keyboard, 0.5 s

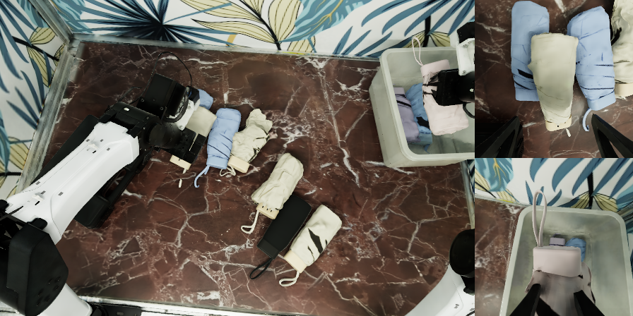R 439 573 371, -7 80 60, 99 -1 13, 31. L -132 681 281, 15 95 28, 88 0 -47, 93. Camera 764, 0 95 32, 100 0 0

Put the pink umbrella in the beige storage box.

R> d10 f1 w6 e2 x31
